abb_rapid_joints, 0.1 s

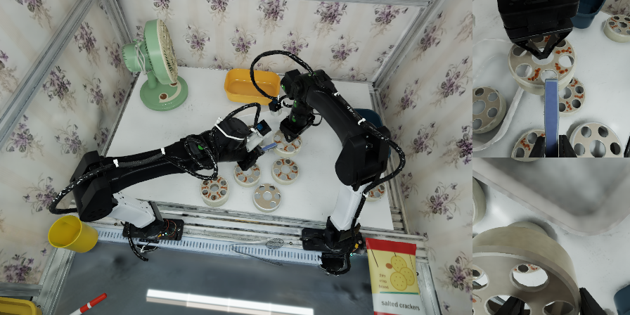R joints 24 110 102 -84 1 -22, 317 -156 154, 0 -1 -100, 74 -68 1, 43. L joints -58 78 58 -17 2 0, 220 -40 199, 42 -67 -61, -85 -53 1, 10. Camera -196 8 894, 49 3 -87, 7 -100 0
T_ROB_R: MoveAbsJ [23.8,110.0,101.7,-83.6,1.2,-22.3], vmax, fine, tool0;
T_ROB_R: g_MoveTo 42.6;
T_ROB_L: MoveAbsJ [-57.7,78.0,57.7,-16.9,2.3,0.1], vmax, fine, tool0;
T_ROB_L: g_MoveTo 10.0;

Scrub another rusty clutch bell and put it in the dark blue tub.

T_ROB_R: MoveAbsJ [23.6,110.2,100.9,-83.2,1.1,-21.6], vmax, fine, tool0;
T_ROB_R: g_MoveTo 0.0;
T_ROB_L: MoveAbsJ [-57.5,77.2,56.6,-18.0,1.4,0.0], vmax, fine, tool0;
T_ROB_L: g_MoveTo 0.0;
